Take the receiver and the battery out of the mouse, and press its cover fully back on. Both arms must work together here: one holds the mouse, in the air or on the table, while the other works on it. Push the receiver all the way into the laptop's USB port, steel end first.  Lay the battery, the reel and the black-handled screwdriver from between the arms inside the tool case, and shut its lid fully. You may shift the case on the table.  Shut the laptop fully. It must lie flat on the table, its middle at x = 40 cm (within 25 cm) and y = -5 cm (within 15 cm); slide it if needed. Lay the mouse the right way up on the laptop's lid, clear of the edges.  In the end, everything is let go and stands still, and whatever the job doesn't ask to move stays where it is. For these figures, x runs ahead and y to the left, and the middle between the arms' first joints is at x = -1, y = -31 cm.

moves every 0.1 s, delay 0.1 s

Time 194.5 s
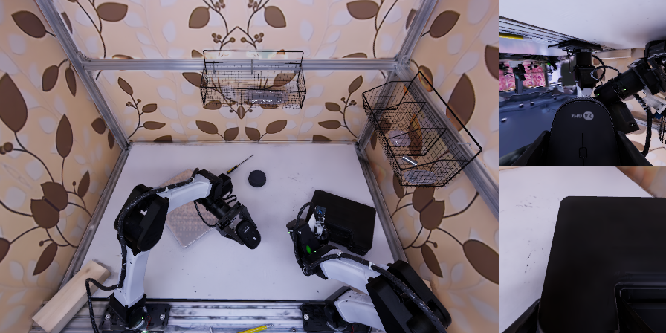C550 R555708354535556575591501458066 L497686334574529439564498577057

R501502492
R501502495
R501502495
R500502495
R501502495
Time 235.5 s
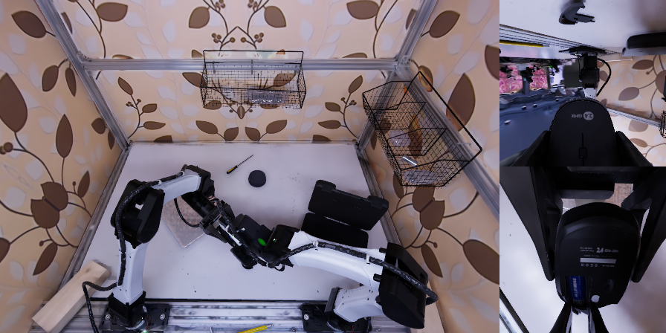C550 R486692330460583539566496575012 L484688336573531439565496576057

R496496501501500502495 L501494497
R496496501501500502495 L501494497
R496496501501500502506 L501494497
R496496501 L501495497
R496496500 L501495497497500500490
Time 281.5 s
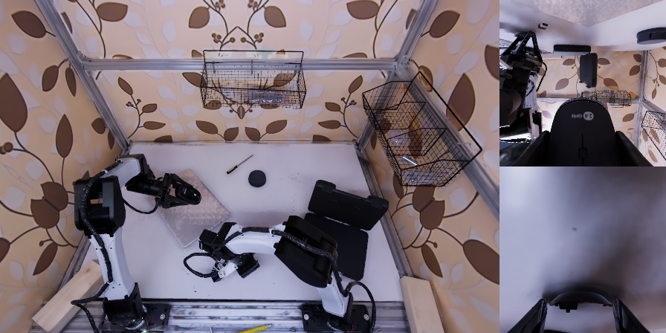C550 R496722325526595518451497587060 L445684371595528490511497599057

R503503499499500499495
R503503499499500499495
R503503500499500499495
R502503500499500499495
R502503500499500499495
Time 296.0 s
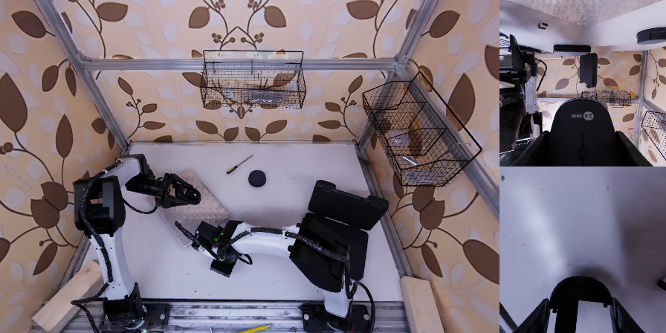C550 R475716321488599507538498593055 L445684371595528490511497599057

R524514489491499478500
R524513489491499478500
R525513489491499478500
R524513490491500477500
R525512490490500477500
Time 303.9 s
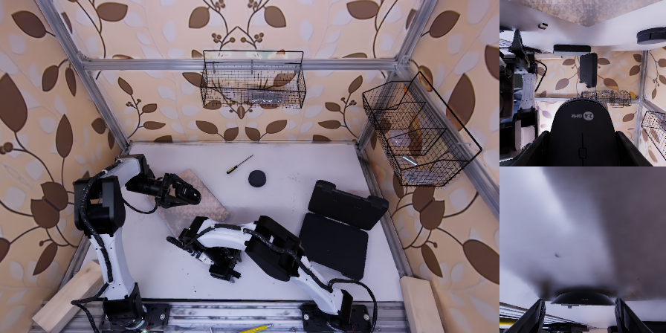C550 R485722317540591488535497594064 L445684371595528490511497599057

R494494505500501504500
R494496505501500504500
R494498505501500504500
R494500504501500504500
R494502505501501504500
R494502505501501504500
R494502505501500504500
R494502505501500504500
R494502505501500504500
R494502505501500504500
R494502505501501504500
R494502505501501504500
R494502505501500504500
R494502505501500504500
R494502505501500504500
R494502505501500504500
R494502505501501504500
R494502505501501504500
R494499505501501504500
R494496505501500504500
R494493505501500504500
R494490505501500504500
R494488505501500504500
R494485505501500504500
R494485505501501504500
R494485505501501504500
R494485505501500504500
R494485504501500504500
R494485504501500504500
R494486504501500504500
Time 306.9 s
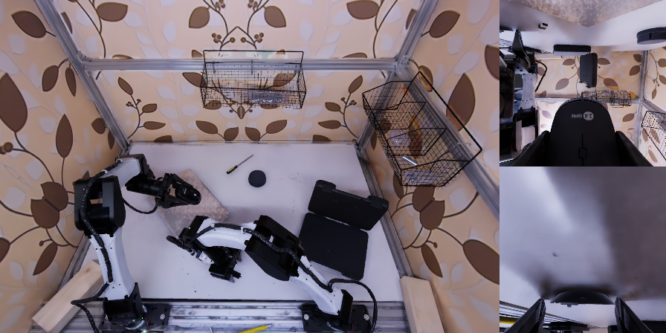C550 R485721317540591488535497594064 L445684371595528490511497599057

R496488503501500503500
R497490502
R498492500
R498493500
R498494500
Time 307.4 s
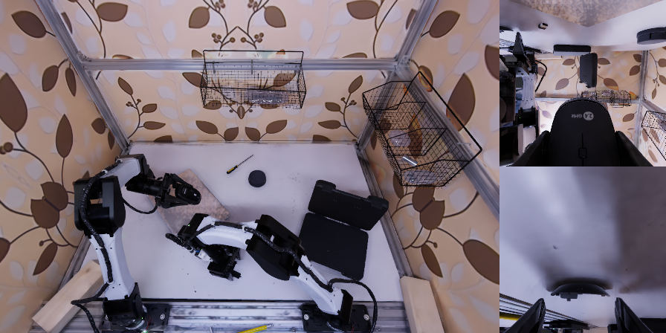C550 R484719318539592488536497593064 L445684371595528490511497599057

R498497500
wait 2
R500503500
R500505500
R500507500
R500509500
R500511500
R500513500
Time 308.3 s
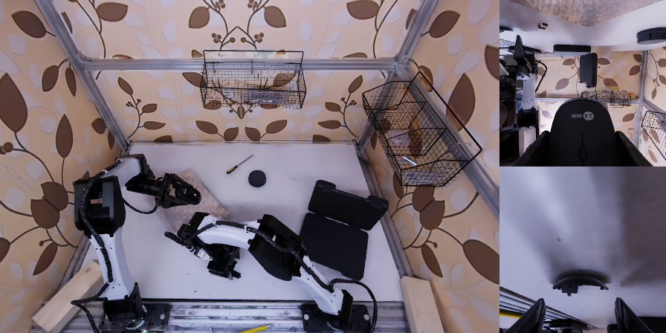C550 R483718318537592489535497593064 L445684371595528490511497599057

R500515500
R501516500
R501515499
R501513499
R501512499
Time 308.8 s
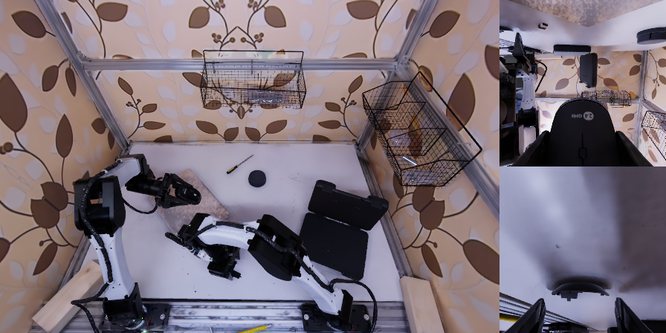C550 R483719318536593489535497593064 L445684371595528490511497599057

R501511500
R501511500
R501510499
R501509499
R502507499
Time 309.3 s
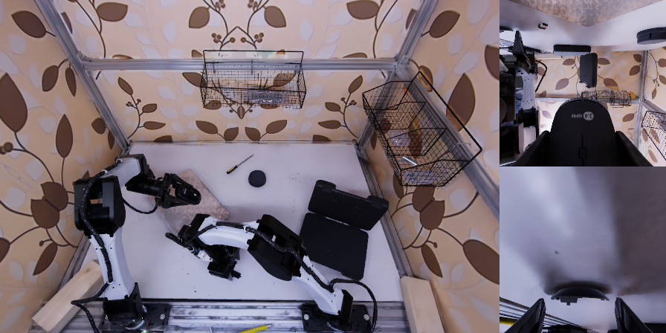C550 R483720318536593489535497593064 L445684371595528490511497599057

R502506500
R502504500
R501502500
hold
R501502500
R501503499
R501504499
R502505499
R502505499
R502505500
R502505499
R502505499
R502505499
R502505499
R502505499
R502505499
R502505499
R502505499
R501505499
R501505499
R501505499
R502505499499500500495
R502505499499500500495
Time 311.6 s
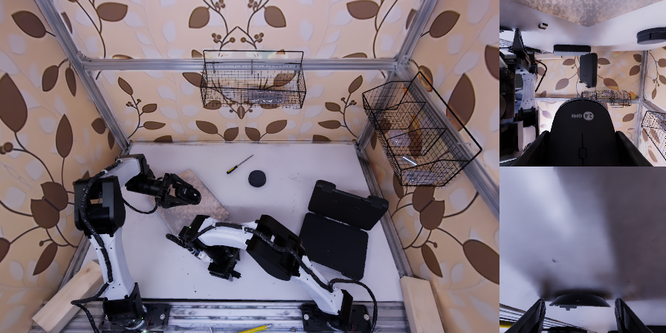C550 R483722318536592489535497594063 L445684371595528490511497599057

R501505499499501500495
R501505499499501500495
R500505499499501500495
R500505499499501500495
R500505499499501500495
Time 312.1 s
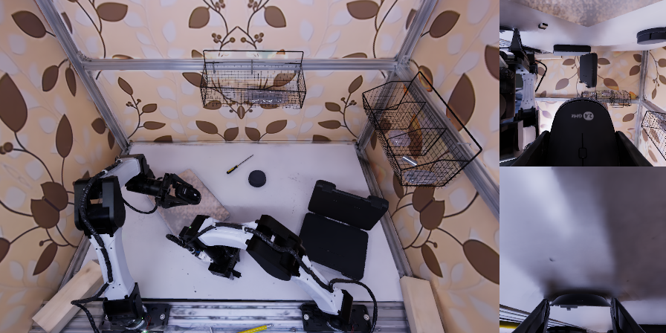C550 R484722318537592489535497594055 L445684371595528490511497599057

R500505499499501500495
R500505499499501500495
R500505499499501500508
R500505499
R500505499
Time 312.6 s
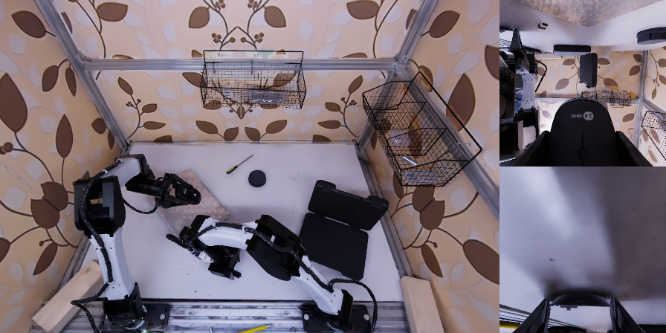C550 R484722318537592489535497594054 L445684371595528490511497599057

R500505499
R500505499
R500505499
R500505499
R500505499
R500505499
R500505499
R500505499
R500505499
R500505499
R500497499
R500489499
R500482499
R500475499
R498467500500501503500
R496461502502501506500
R493464504505501512500
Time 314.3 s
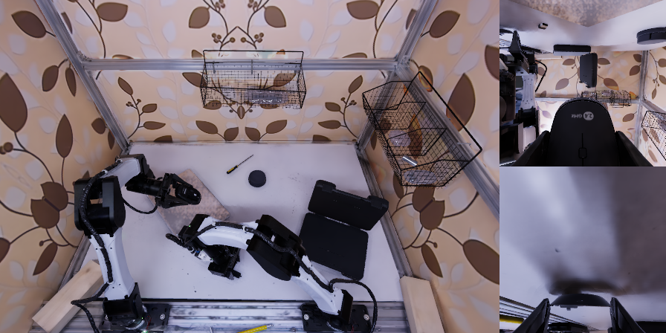C550 R484720317537592488535498593055 L445684371595528490511497599057

R489465506508501518500
R485469507510501522500
R480474510511502525500
R476479511512502527500
R475480512512502528500
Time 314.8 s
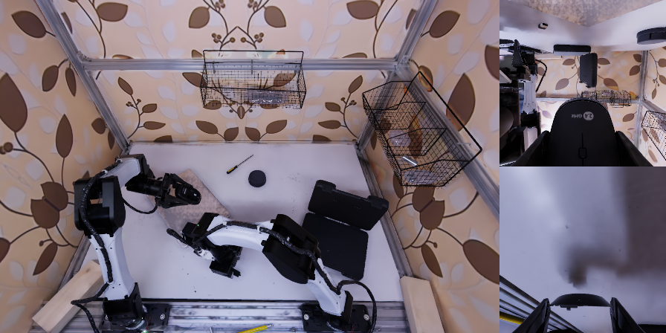C550 R483715317523597493536498593055 L445684371595528490511497599057

R472478513512502529500
R469476515513502530500
R468476516513502530500
R468475516513503530500
R467474516513503531500
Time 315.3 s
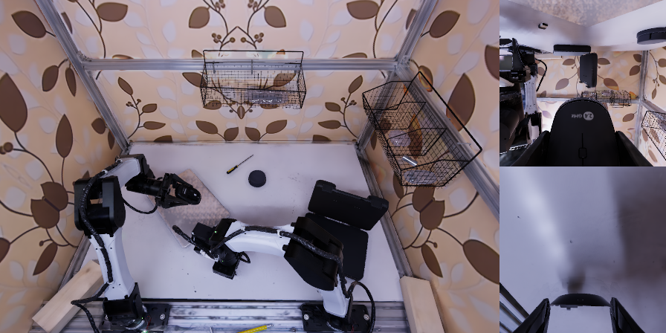C550 R480716319498600503537498593055 L445684371595528490511497599057

R467472516513503531500
R466471517513503532500
R464469518513503533500
R463467518513503533500
R463465518513503533500
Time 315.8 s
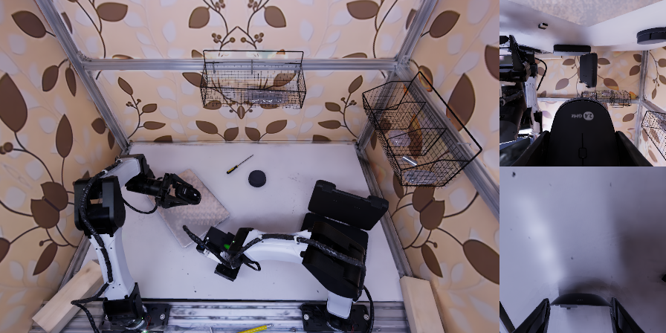C550 R476717320475596513538498592055 L445684371595528490511497599057

R462463518514502534500
R463462518514502535500
R463460518514502535500
R463460518513502535500
R463459519513502535500
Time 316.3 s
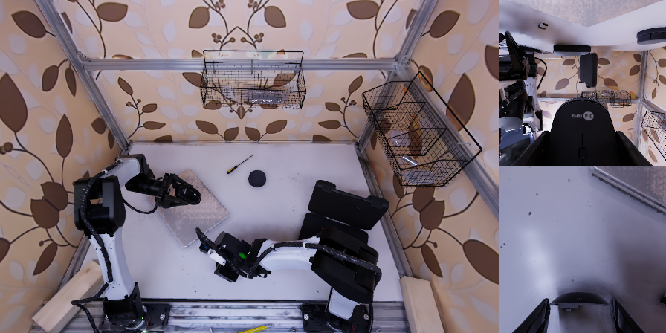C550 R471716322450584522539498592055 L445684371595528490511497599057

R465459518513502535500
R466458518513502534500
R465458517513502535500
R465457517513502535500
R467456517514502535500
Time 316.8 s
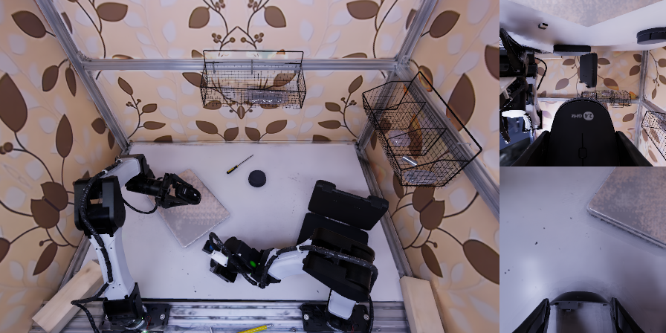C550 R465716324430565530539499592055 L445684371595528490511497599057

R469455516514502535500
R470454516514501536500
R473459514512501533500
R476463513511501530500
R482468510508501524500
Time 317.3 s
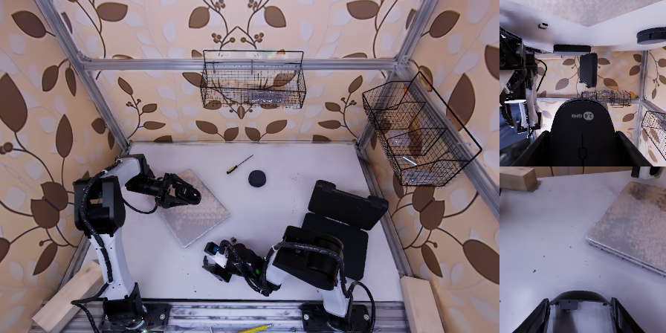C550 R458715327416541536539500592055 L445684371595528490511497599057

R486472509506501519500
R490475508504501515500
R491475507504502512500
R492478507503502510500
R492482507503502509500
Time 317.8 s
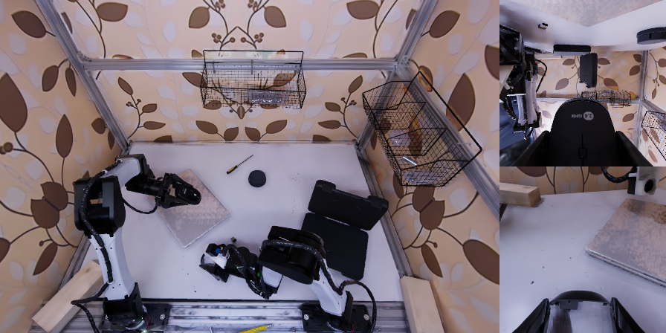C550 R456715327412531537538500592055 L445684371595528490511497599057

R492484506502501509500
R492487506502501509500
R493487506502502508500
R493486506501502507500
R494486506501502505500
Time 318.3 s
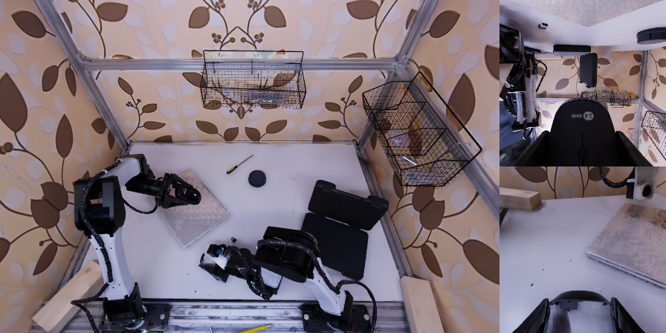C550 R456715327411527537538500592055 L445684371595528490511497599057

R494487506500501505500
R494487506500501505500
R494487506500502505500
R494487506501502504500
R494487505501501504500
R496488504501501504500
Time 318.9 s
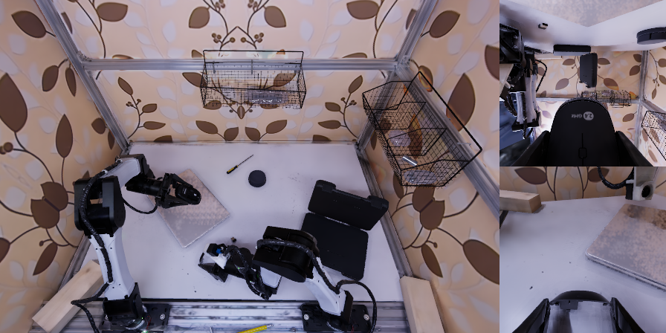C550 R455714328411526537539501592055 L445684371595528490511497599057

R498490503501501503500
R499491502
R498491501
R498492501
R498492501
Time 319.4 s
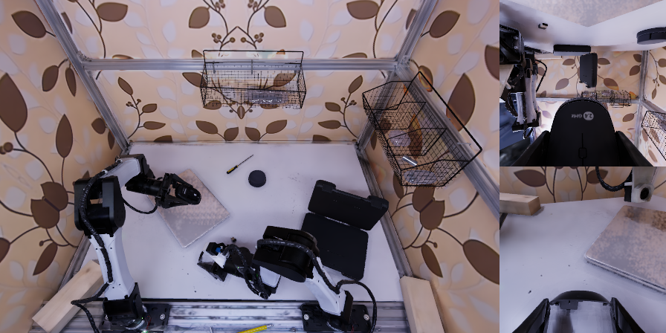C550 R455714329411525538539502592055 L445684371595528490511497599057

R499493501
R499495500
R499497500
hold
hold
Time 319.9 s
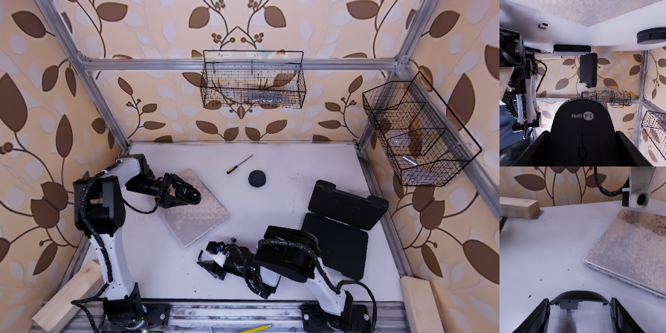C550 R455712329411524538540501592055 L445684371595528490511497599057

hold
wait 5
R502503499
R503505498
R505507497
R507510496
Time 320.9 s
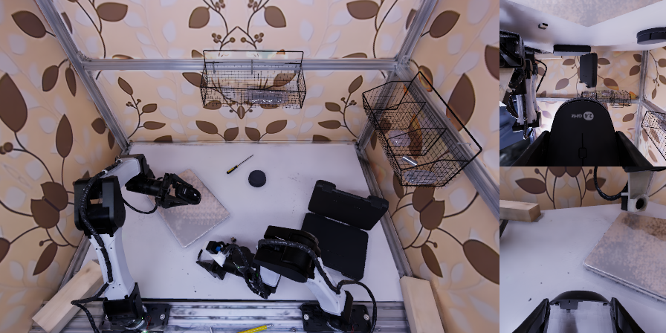C550 R454711329410522538540501592055 L445684371595528490511497599057

R510514495499500497500
R512517494498500495500
R513518494498500494500
R513518495498500494500
R513516495498500495500
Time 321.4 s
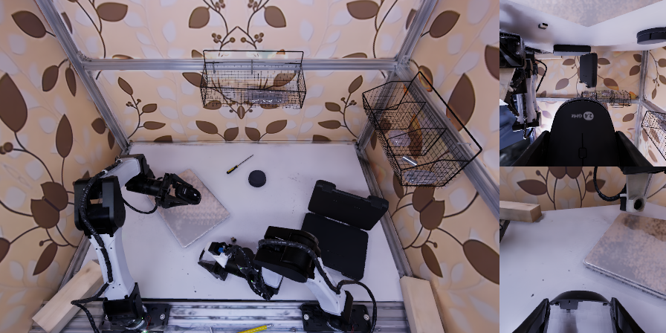C550 R456711328410522538540501592055 L445684371595528490511497599057

R513514495498500495500
R512513495498500495500
R512512495498500495500
R512510495498500495500
R512510495498500494500
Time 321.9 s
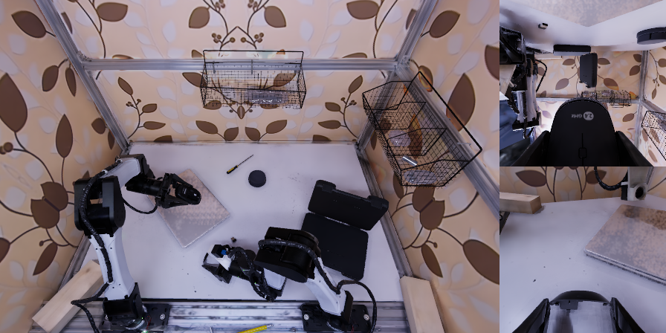C550 R459714327411526538540502592055 L445684371595528490511497599057

R512509495498500494500
R512511496497500492500
R513514495497500491500
R513515495496499490500
R512516496497499491500
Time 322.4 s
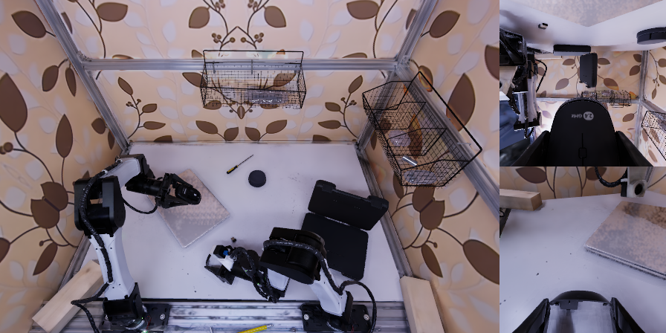C550 R462714326412528538540502592055 L445684371595528490511497599057

R510516497497500492500
R508515497498500494500
R508514496498499494500
R507512496498499495500
R507512496498499495500
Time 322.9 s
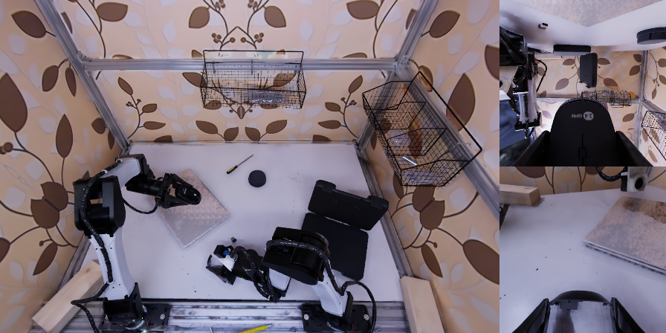C550 R463715326413531538540502592055 L445684371595528490511497599057

R506510497499499496500
R505510498499499496500
R505509498499500496500
R504509499498500496500
R504509499498500496500
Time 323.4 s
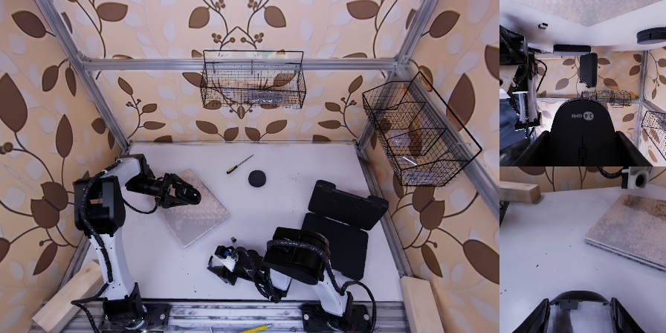C550 R463715325413532537540501592055 L445684371595528490511497599057

R503509499498500497500
R503509499499500497500
R503509499499500497500
R503508499499500497500
R502508499499500497500
R502508499498500497500
R502508499499500497500
R502507499
R502506499
R502506499
R502506499
R501506499
R502506499
R502506499
R502506499
R501505499
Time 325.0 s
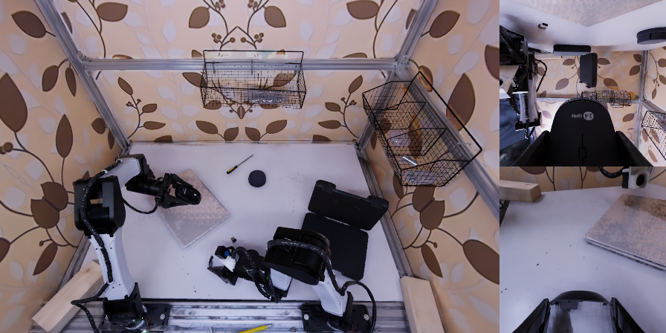C550 R464715325413532537539501592055 L445684371595528490511497599057

R501505499
R502505499
R501507499498500497500
R501509499498500497500
R501511499498500496500
R501513499497500495500
R502514499497500495500
R503516498497500494500
R505516497497500494500
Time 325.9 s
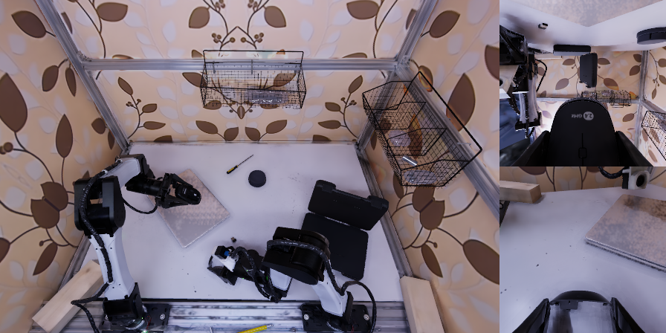C550 R463715325413532537539501592055 L445684371595528490511497599057

R507516497497500494500
R509517496497500493500
R510517495497500493500
R511516495497500493500
R511516495497500493500
R513516494496500493500
R514516494496500493500
R514516494496500493500
R514516494496500492500
R513516494496500492500
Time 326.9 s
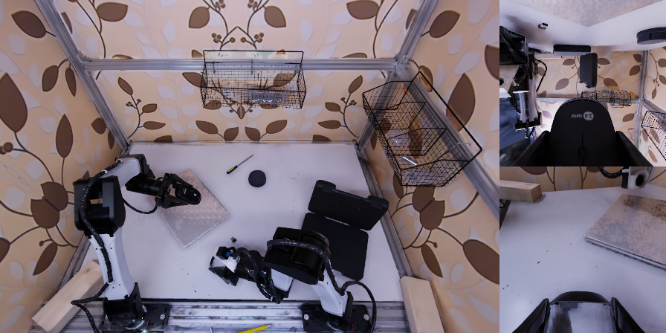C550 R465715325413532537539501592055 L445684371595528490511497599057

R512516495496500492500
R510516495496500493500
R509516496496500493500
R509516496496500493500
R509516496496500493500
R509516496496501493500
R509516496497501493500
R509516496497501493500
R509516496496501493500
R509516496496501493500
R509516496497501493500
R509516496497501493500
R506510497497501495500
R503505498498501496500
R501500498499501498500
R498495499499501500500
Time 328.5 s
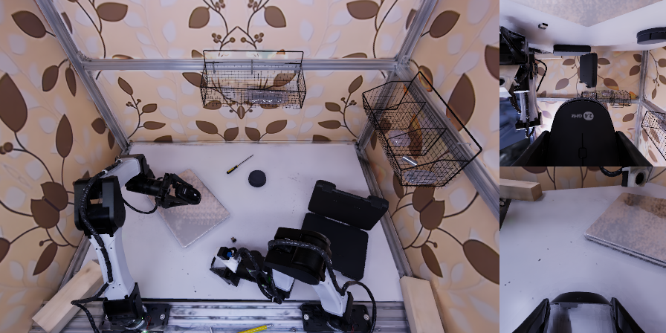C550 R466715324413533537539501592055 L445684371595528490511497599057

R494492502500501501500
R490489504501501503500
R481488508502501505500
R474487511502501506500
R468486513503501508500
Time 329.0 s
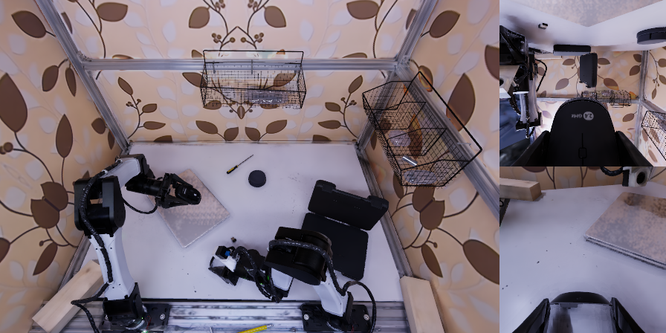C550 R463715325413533537539501592055 L445684371595528490511497599057

R468485513503501509500
R468484512504501510500
R469483511504501510500
R479487506503501508500
R488491502502501507500
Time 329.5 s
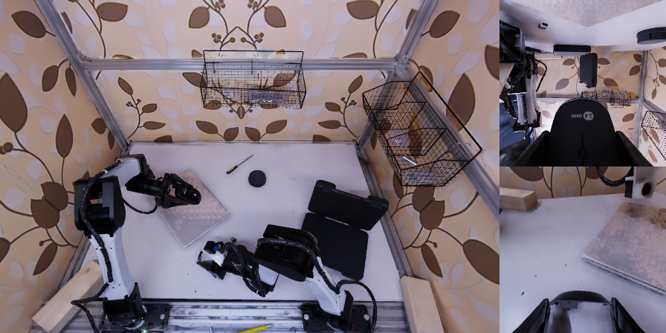C550 R453715330412528538539500592055 L445684371595528490511497599057

R495493499501501506500
R498496499501501505500
R499499498500501503500
R501501497499501501500
R502504497
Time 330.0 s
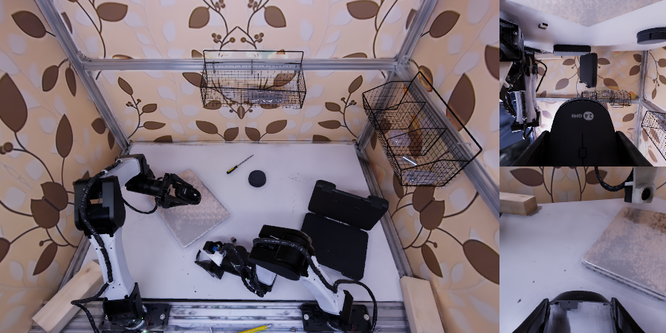C550 R452715331411524538539500592055 L445684371595528490511497599057

R503506496498501499500
R505509496498501498500
R506511495497501497500
R506513495497501496500
R507515495496501495500
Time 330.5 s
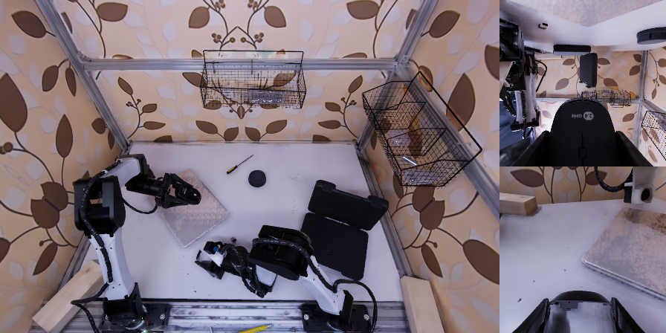C550 R452715330411524538540500592055 L445684371595528490511497599057

R507517494496501494500
R509519494496501494500
R511520493496501493500
R512520492495501493500
R513520492495501493500
R514519491495500493500
R515518491495500493500
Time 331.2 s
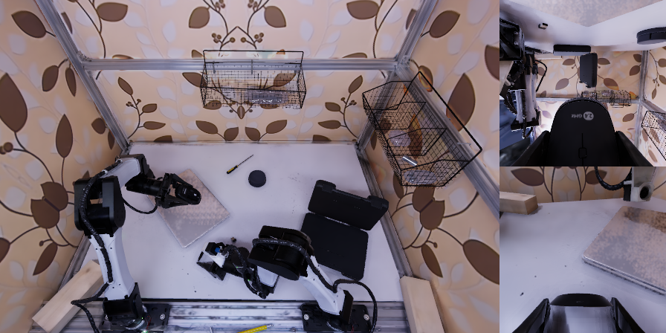C550 R454716330411524538540500592055 L445684371595528490511497599057

R515517491496500493500
R513514492496500494500
R513513492497500494500
R514512492498500494500
R513511492498500495500
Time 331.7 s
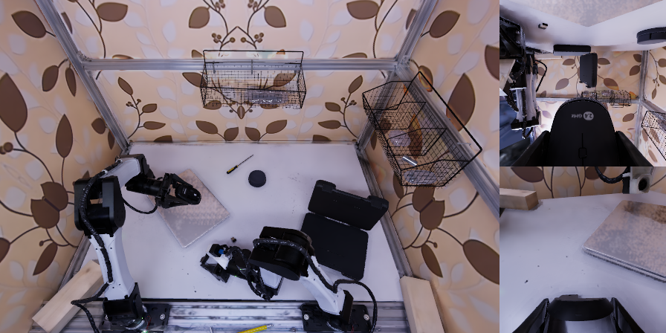C550 R457717328411526538540502592054 L445684371595528490511497599057

R510508494499500496500
R507504496499500498500
R505501496500500499500
R503497497501500501500
R502494497501500502500
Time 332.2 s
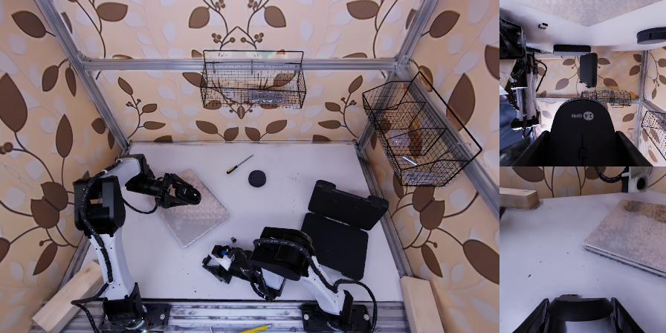C550 R459717327411526538540502592054 L445684371595528490511497599057

R501491499502500504500
R500491499502500503500
R499491499502500503500
R498491498502500503500
R498492499502500503500
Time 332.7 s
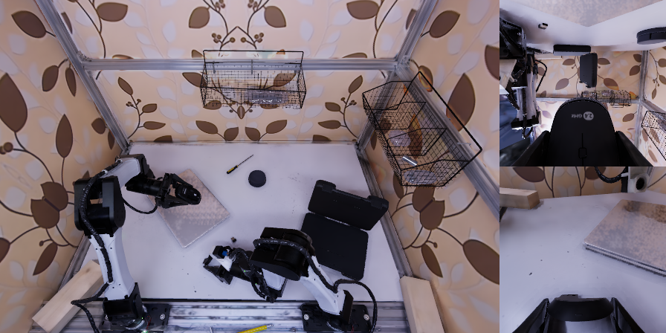C550 R460717327411526538540502592054 L445684371595528490511497599057

R499491499502500503500
R499491500502500503500
R498491500502500503500
R498492500502500503500
R498493500
R498494500
R498495500
R498495500
R498496500
R498496500
R498495500
